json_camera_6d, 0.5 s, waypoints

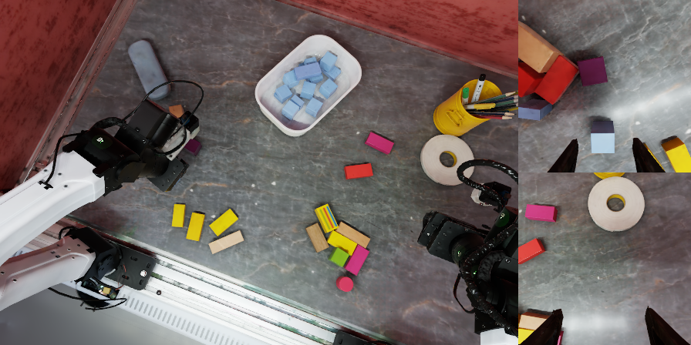R 355 101 642, 18 -27 95, 93 36 -8, 72. L -185 -16 729, 14 3 99, 77 62 -12, 47. Camera 786, 1 -22 -97
{"right": {"position": [0.355, 0.101, 0.642], "rotation": [0.323, -0.892, -0.315, 0.928, 0.363, -0.077], "gripper": 0.072}, "left": {"position": [-0.185, -0.016, 0.729], "rotation": [0.620, -0.782, -0.063, 0.773, 0.622, -0.123], "gripper": 0.047}}

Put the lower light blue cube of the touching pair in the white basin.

{"right": {"position": [0.355, 0.101, 0.642], "rotation": [0.323, -0.893, -0.315, 0.928, 0.363, -0.077], "gripper": 0.072}, "left": {"position": [-0.205, 0.007, 0.745], "rotation": [0.621, -0.783, -0.034, 0.774, 0.619, -0.133], "gripper": 0.047}}
